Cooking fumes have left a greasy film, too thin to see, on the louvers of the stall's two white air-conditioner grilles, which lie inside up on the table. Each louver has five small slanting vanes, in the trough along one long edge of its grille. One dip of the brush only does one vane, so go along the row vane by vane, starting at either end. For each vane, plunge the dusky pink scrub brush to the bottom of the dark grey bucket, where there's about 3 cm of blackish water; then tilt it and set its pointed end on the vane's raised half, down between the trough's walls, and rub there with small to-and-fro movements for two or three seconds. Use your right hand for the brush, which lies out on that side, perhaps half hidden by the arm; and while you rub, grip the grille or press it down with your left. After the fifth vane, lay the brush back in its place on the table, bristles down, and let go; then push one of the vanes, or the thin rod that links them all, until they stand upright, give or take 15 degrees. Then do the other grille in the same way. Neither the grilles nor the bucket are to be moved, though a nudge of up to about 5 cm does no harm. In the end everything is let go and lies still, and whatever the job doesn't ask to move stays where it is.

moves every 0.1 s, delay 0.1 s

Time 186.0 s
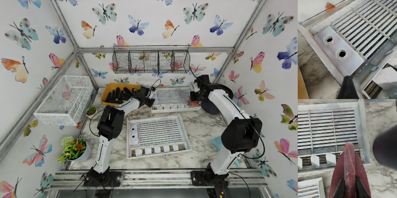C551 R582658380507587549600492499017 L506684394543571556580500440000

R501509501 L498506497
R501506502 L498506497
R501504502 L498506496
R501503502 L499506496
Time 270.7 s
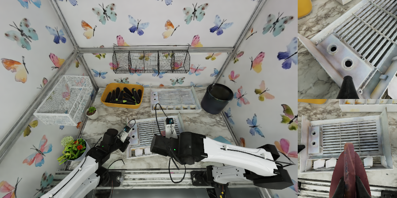C551 R525643300491584554599504509017 L468684315544569557579500438000

R533492526501501497490 L497506496497499502500
R532493526501501496490 L496506496497499502500
R530492527501501497490 L496506496497499502500
R529492526501500498490 L496506496497500502500
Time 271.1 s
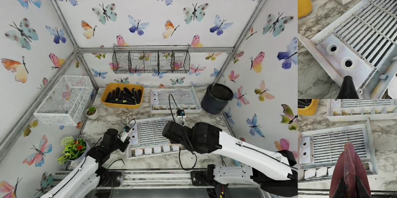C551 R537639309496582557600503503017 L468684315544569557579500438000

R529492527501500498490 L496506496497500502500
R526492527500499499490 L496506496497499502500
R523491528501499500490 L496506496497499502500
R521490529501498501490 L496506496497499502500
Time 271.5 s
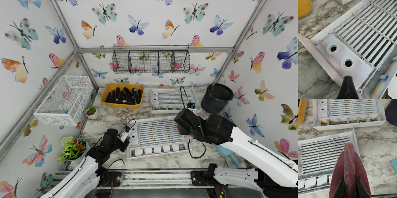C551 R552636319505581558600498494017 L468684315544569557579500438000

R520488529502498502490 L496506496497499502500
R520486531503498503490 L496506496497500502500
R518484533504497504490 L496506496497500502500
R517482535505497504490 L497506496497500502500
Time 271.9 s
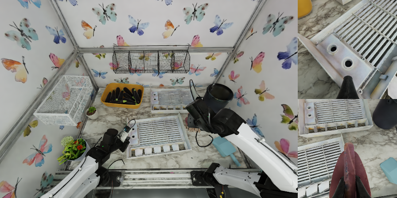C551 R564635326511582557599495488017 L468684315544569557579500438000

R517478537506497505490 L497506496497499502500
R516477539507497505490 L496506496497499502500
R516478541507497505490 L496506496497499502500
R516480542507496504490 L496506496497500502500
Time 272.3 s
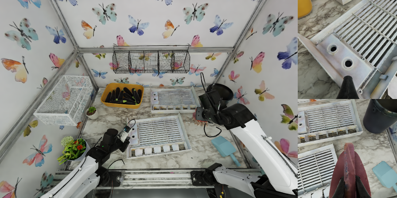C551 R576631333515581557598495482017 L468684315544569557579500438000

R517480544508496504490 L496506496497500502500
R518478545509496504490 L496506496497499502500
R519477546510497504490 L497506496497499502500
R520476547510497503490 L496506496497499502500
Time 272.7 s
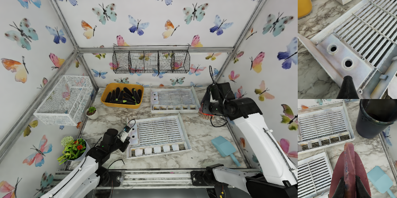C551 R586629342518580557597495477017 L468684315544569557579500438000

R520476548511497503490 L496506496497500502500
R522476549511497503490 L496506496497500502500
R523477549511497503490 L497506496497500502500
R524477550511497503490 L496506496497499502500
